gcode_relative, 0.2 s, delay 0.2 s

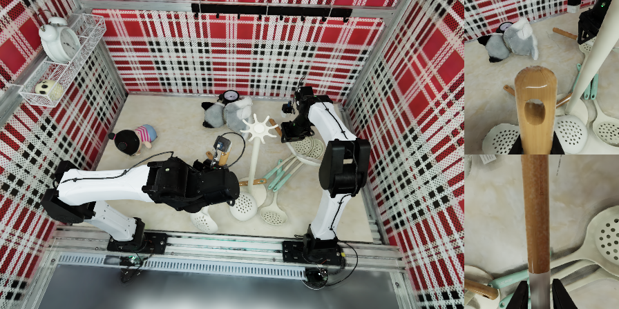R 396 -221 131, 16 23 -96, 31 -94 -17, 20. L 151 12 306, 79 -27 -55, -38 -92 -9, 20. Camera -196 -35 885, 56 3 -83, 6 -100 1

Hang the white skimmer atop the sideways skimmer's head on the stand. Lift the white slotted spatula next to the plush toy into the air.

T1 G91 G1 X1.0 Y-0.2 Z2.6 A0.0 B-0.3 C0.0 S0.0
T2 G91 G1 X-7.0 Y-9.3 Z4.3 A-0.6 B-1.5 C-1.9 S0.0
